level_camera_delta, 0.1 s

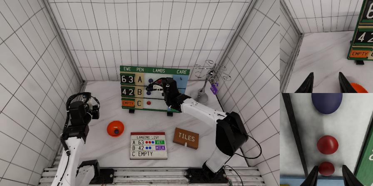R 167 620 614, 9 32 94, 2 -95 32, 43. L -266 648 455, 2 46 89, 100 1 -3, 44. Camera 885, 0 76 65, 100 1 0

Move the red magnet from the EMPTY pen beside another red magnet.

R538497441495501511501 L531543481466516513501
